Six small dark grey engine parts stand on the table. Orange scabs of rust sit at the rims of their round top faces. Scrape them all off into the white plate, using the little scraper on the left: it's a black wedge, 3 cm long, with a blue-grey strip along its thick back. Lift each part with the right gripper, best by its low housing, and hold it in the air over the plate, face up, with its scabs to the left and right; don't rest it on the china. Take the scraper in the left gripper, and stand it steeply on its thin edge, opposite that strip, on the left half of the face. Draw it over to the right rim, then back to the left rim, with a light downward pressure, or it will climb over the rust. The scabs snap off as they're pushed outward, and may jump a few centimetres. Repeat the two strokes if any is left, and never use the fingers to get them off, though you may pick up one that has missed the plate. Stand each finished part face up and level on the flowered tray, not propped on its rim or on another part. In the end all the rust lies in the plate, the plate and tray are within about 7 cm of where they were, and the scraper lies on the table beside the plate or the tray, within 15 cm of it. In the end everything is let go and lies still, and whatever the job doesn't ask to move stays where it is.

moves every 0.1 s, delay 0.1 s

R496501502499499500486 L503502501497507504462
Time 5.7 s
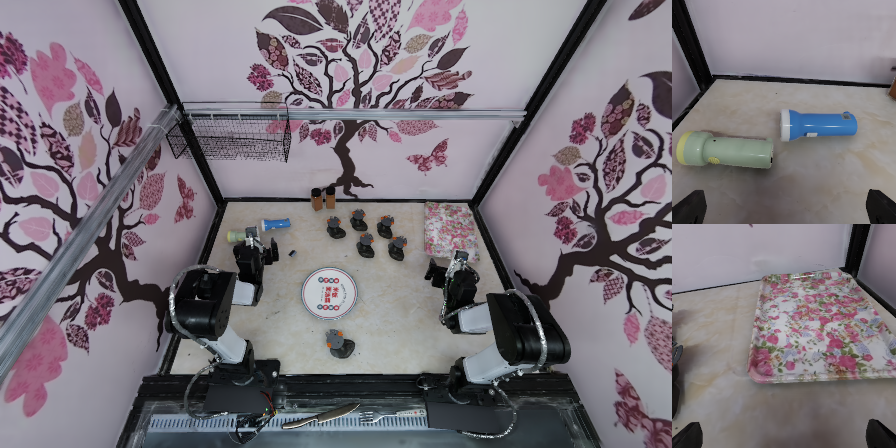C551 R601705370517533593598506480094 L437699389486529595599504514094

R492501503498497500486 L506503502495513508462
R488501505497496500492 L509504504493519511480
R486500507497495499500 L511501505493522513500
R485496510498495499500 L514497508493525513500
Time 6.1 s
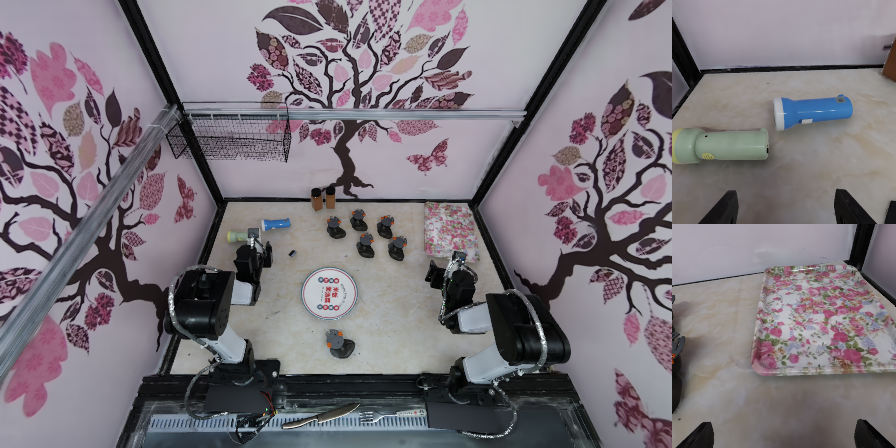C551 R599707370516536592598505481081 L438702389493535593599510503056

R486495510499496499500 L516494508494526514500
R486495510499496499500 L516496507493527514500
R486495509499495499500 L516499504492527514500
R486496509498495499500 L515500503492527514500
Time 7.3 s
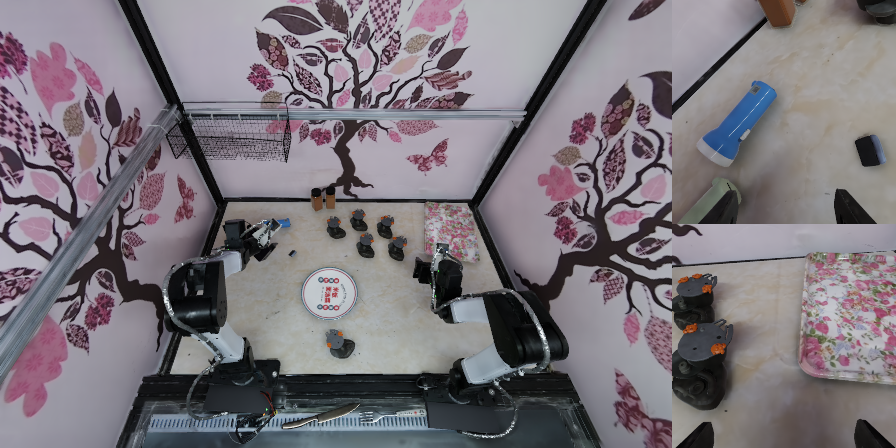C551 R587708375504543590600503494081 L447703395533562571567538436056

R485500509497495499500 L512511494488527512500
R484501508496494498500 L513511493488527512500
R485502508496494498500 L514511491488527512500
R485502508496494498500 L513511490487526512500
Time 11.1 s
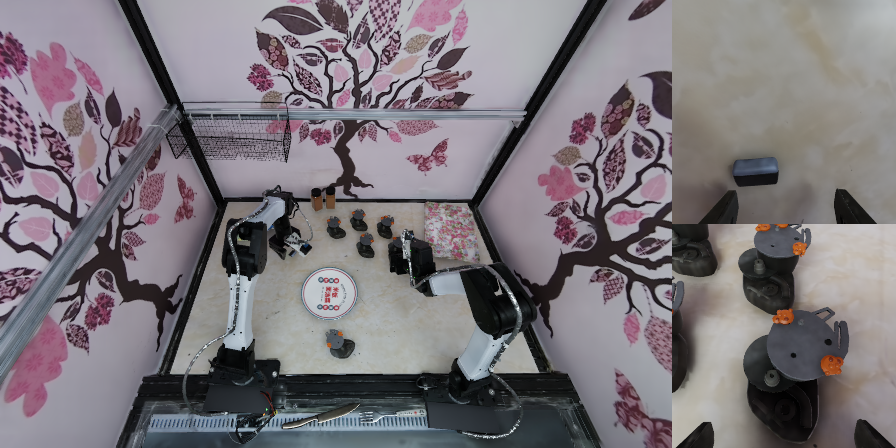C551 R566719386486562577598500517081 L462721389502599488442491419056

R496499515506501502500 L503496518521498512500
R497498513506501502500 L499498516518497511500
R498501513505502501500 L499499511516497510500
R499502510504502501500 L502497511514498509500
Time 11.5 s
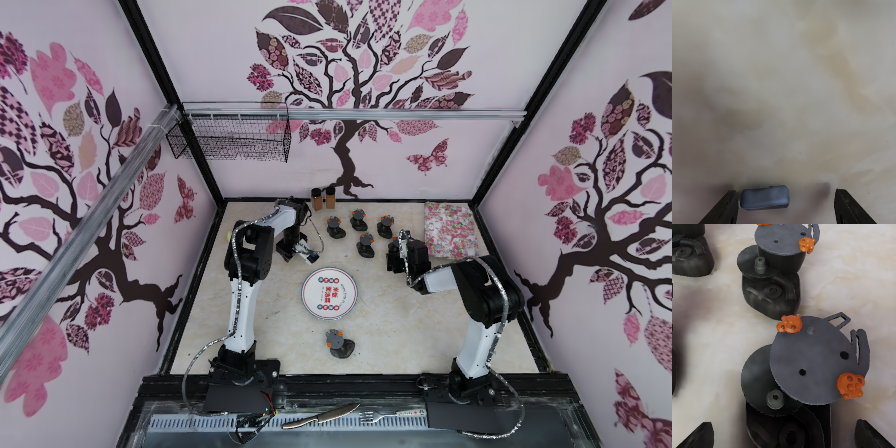C551 R565722390486560578598500518081 L464725389489599500442493419056

R500502509503502501500 L503495511513498505500
R500500509503502501500 L501497511510498503500
R501501509503502501500 L501500511509498500500
R501502509503502501500 L501502511508498500500
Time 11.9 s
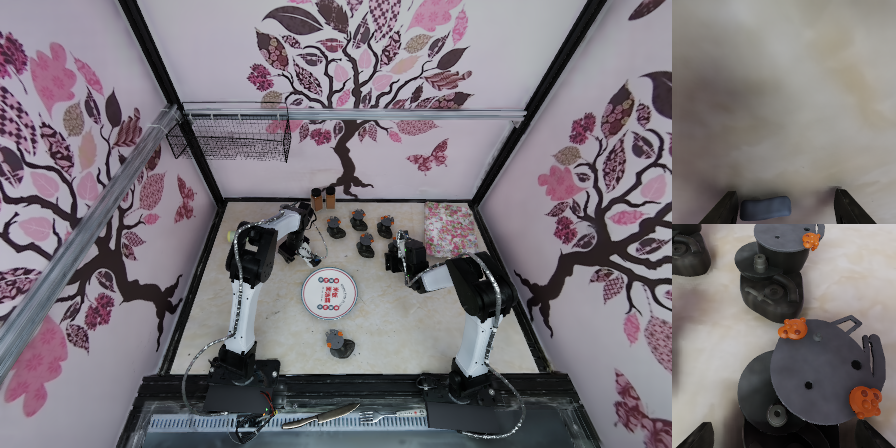C551 R564724392486560579598500518081 L464726389483598505442494419056

R501503507503502501500 L502504509507498500500
R502500506503502501500 L502504509506498500500
R502497505503502501500 L501504509506498500500
R502495504503502501500 L501503509506498499500
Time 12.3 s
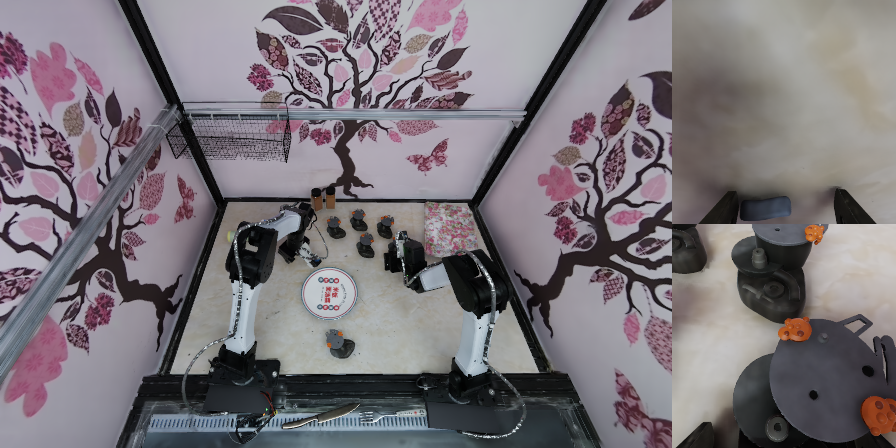C551 R564726393485560579598500518081 L464726389482598506442495419056

R502495504503502501500 L501503509506498499500
R503496503 L501504509506498499500
R503496503 L501503509506499499500
R503497502 L501503509506499499500
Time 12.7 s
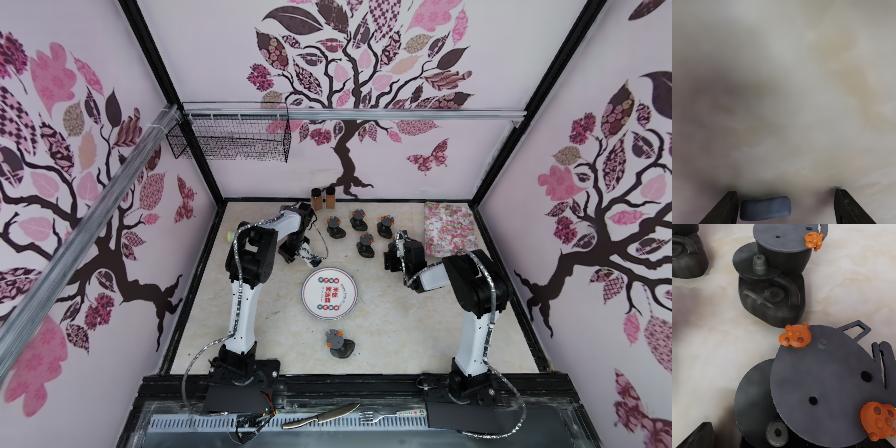C551 R564725394485559579598501518081 L464726389482598506442495418056

R503499501 L501503509505498499500
R502500500 L501503509505498500500
R502501499 L501503509505498500500
R502502499 L501503509505498500500
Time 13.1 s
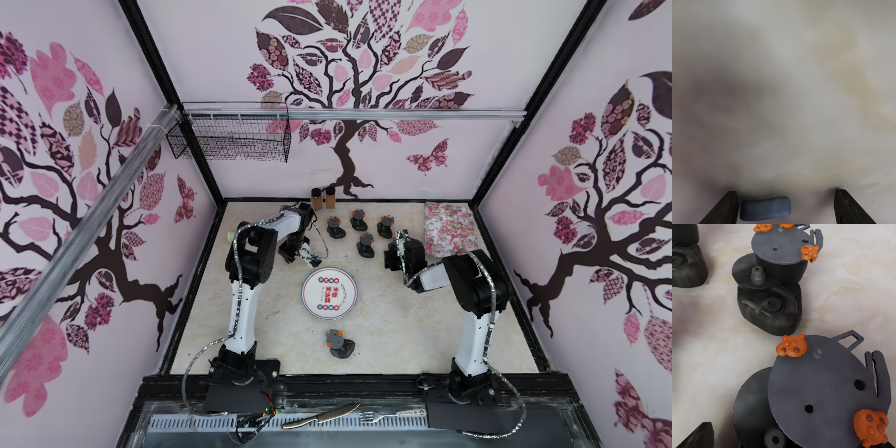C551 R564724394486557581599500517081 L464726389482598507442495418056

R501503498 L501503509505499499500
R500503498 L501503509505499499500
R500503498 L501503508505499499500
R501502498 L501503508505499500500
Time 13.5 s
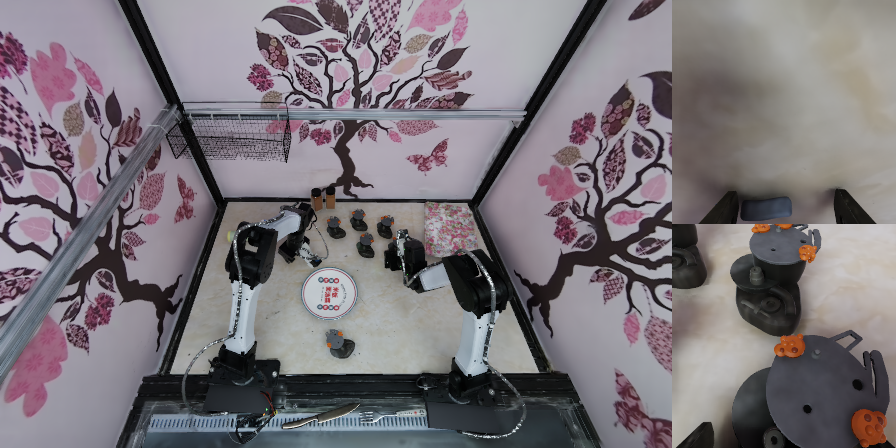C551 R564724394486557581599501516081 L464726389482598507443496418056

R501502498 L501503509504499500500
R500502498 L501503509504499500500
R500502498 L501503509504499499500
L500502504
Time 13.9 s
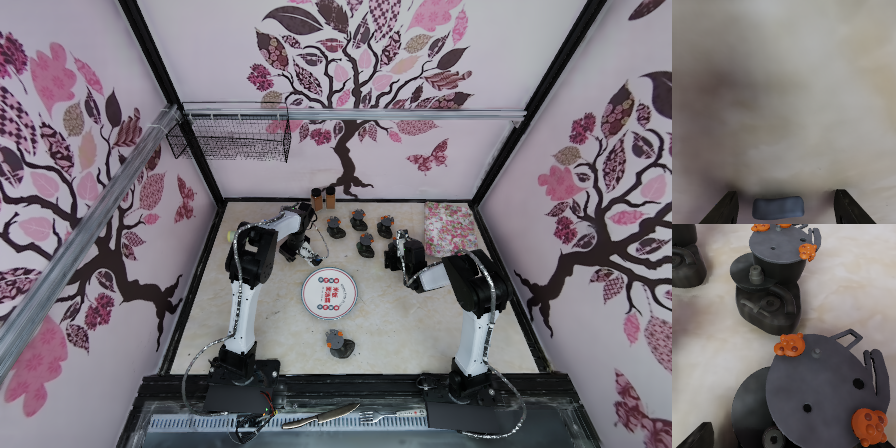C551 R564725394486557581599501516081 L465726391483598511443499418056

L498502499
L498502497
L498502497
L498502497
L499502497
L499502497
R500500500500500500460 L499502497499500501460
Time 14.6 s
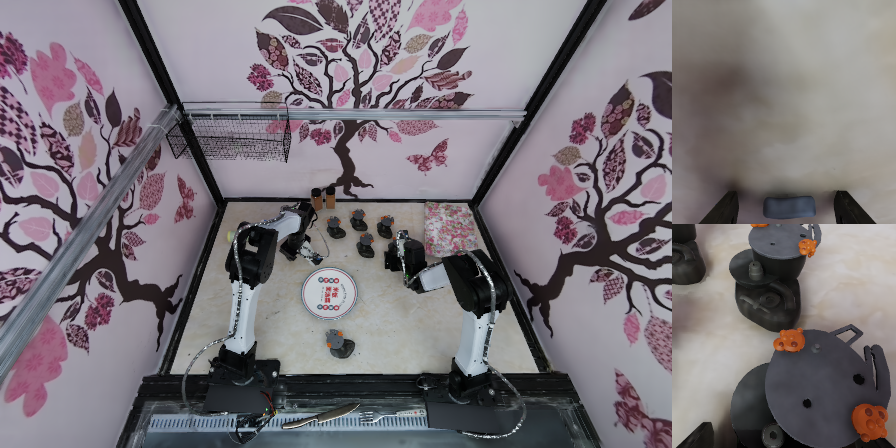C551 R564725394486558581599501516081 L465726392484598513443501418056

R500500500500500500460 L499502497499500501460
R500500500500499500460 L500499497499500500464
R499500500500499500460 L500499499499500499472
R498500500500499500460 L501499498499500499472
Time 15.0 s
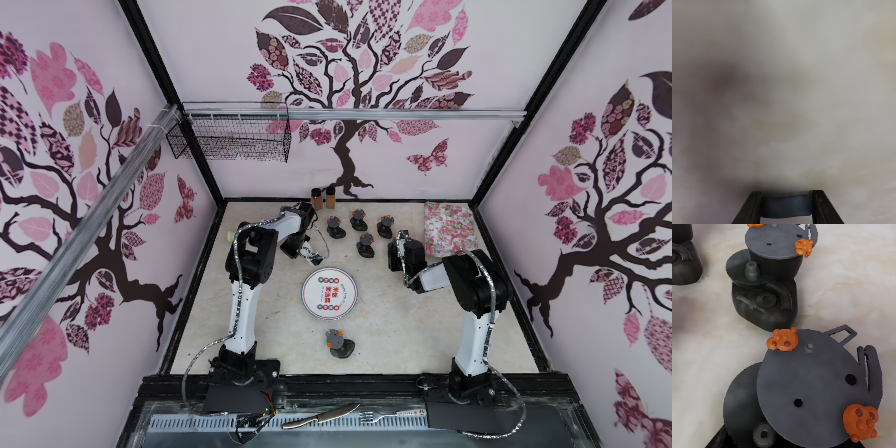C551 R564725394487558581599500516055 L465726392482598513443500418029

R498500500500499500460 L501499498499500499472
R500482498 L502477497498496493490
R500464496 L502455496497491486490
R500446494 L507446489496487479490
R500430497 L511439485497485475490
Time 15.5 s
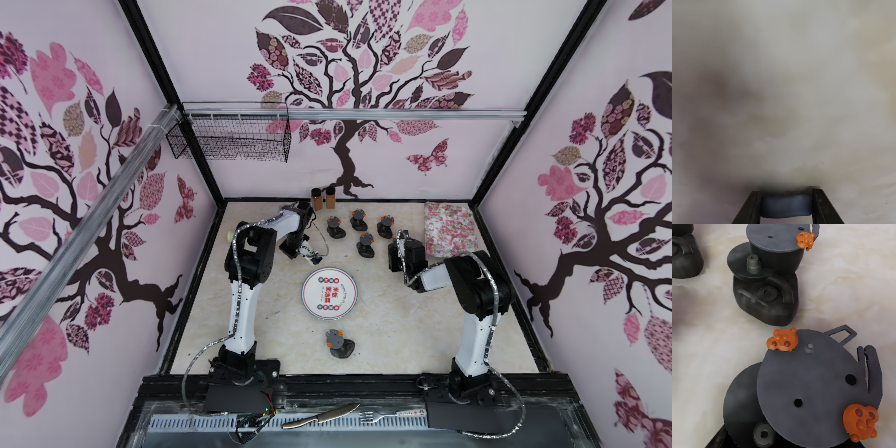C551 R565724392487561578599500516055 L465724391486599509447500415029

R499436505506500501490 L518446475498485474490
R498451510508500502490 L523456468497485473490
R497466513507500502490 L524468462496485473490
R497471512507500502490 L524473462495484472490
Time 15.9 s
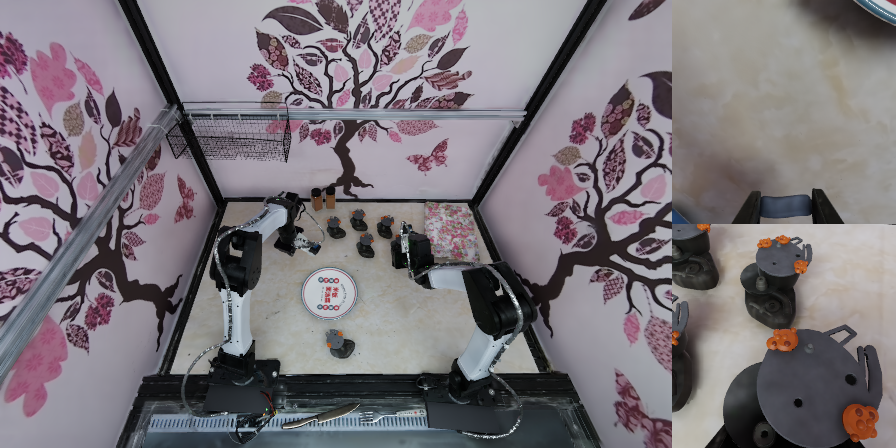C551 R565714389487563576599500517055 L466713387504600507460508409029

R496468514509500502490 L524472467497484471490
R496465517511500502490 L525469472500483471490
R496465517511500502490 L526467475501484471490
R497469515510501502490 L527467476501484470490
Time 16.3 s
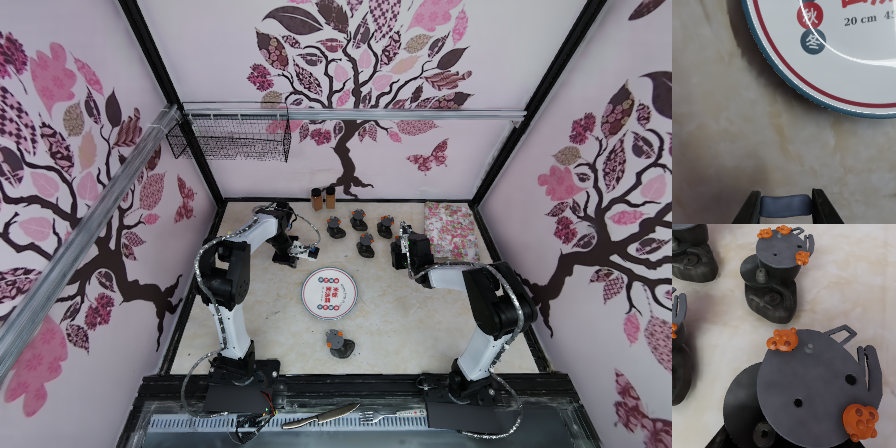C551 R565714389487565575599500517055 L471710372527596501480507402029

R483478496508491502490 L528467477501484470490
R469490476505481501490 L527468476501483470490
R457500459501472500490 L527467477501484470490
R448509448499466499490 L526466478501484470490
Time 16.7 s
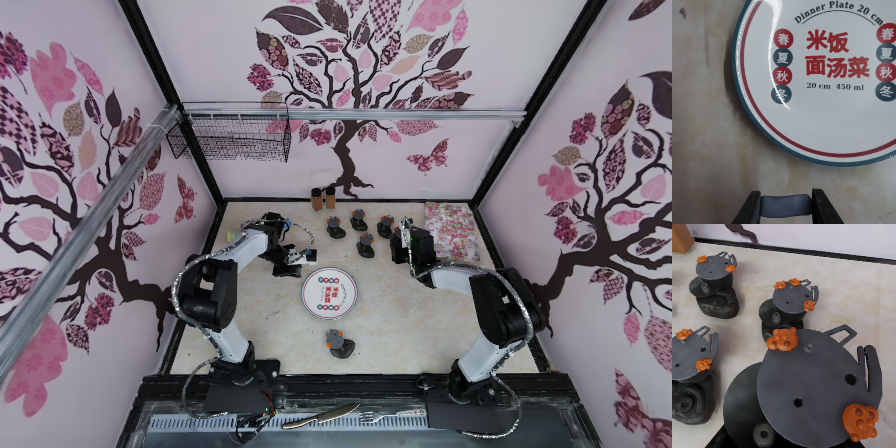C551 R561705389480557580597501524055 L476707360548588505498506400029

R446513446498464499490 L526465479501484470490
R447514446498463499490 L526465479501484470490
R448512446498463499490 L525465481502485471490
R448511445498463499490 L524465483502486472490
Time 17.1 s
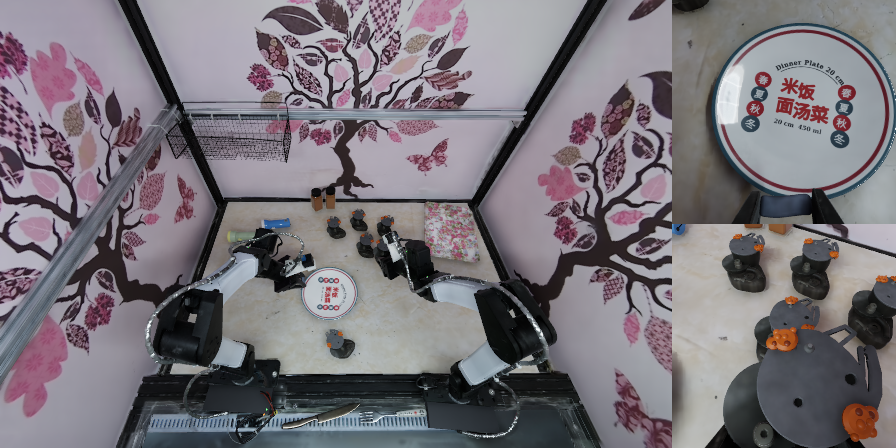C551 R548705377458557571586501551055 L480703351563577511516502401029

R449512442498462499490 L522467487503489475490
R450515439497462498490 L520469490503491477490
R453518436495462498490 L516471496503494482490
R454520435495463497490 L513473500504497486490
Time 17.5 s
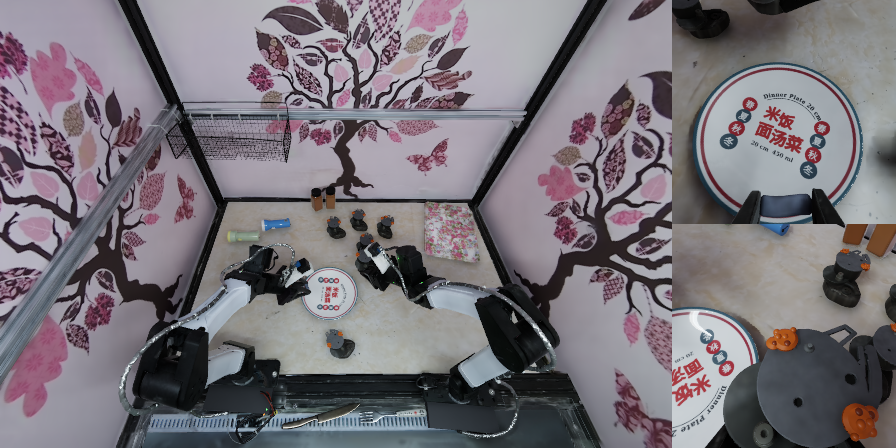C551 R529703362434554552561498580055 L484700344575563522532495405029

R456522441494466497490 L511476503505499489490
R457525448495469498490 L509479502505501492490
R465529466494478498490 L508481501505502493490
R473532480494486498490 L507481502506503494490
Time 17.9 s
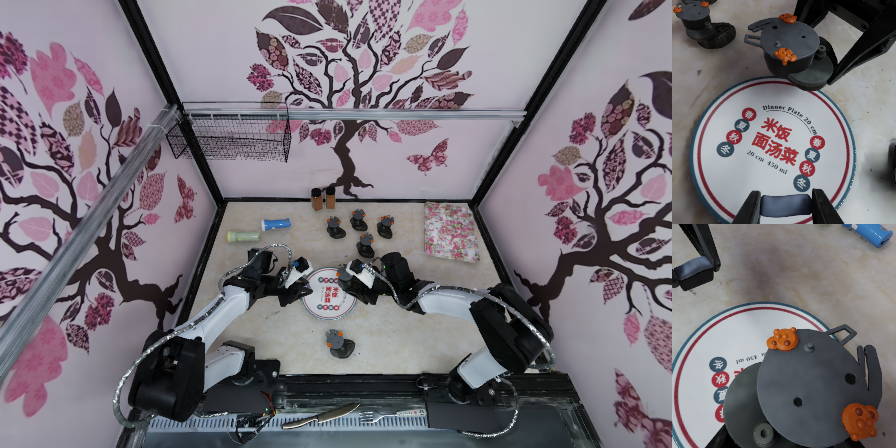C551 R515705348422555529533498594055 L485698343577559525536491407029

R483527490495492498490 L507481502506503495490
R488520493497495499490 L507482501506503495490
R491513494498496500490 L506484501506503496490
R494512493498496500490 L504488502504502497490
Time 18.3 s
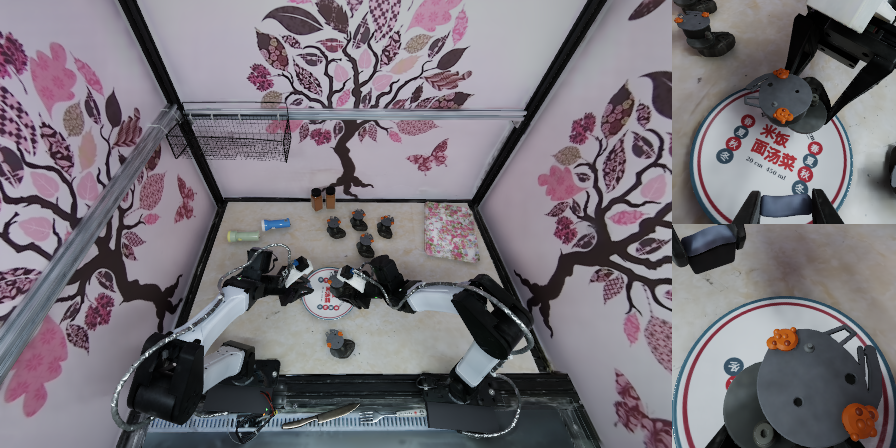C551 R510711346421557523528499596055 L486696343579556525535492407029

R496513493497497499490 L502493502503501498490
R498514492496497499490 L501496502
R498515492496497498490 L500497502
R498515492495497498490 L500498502
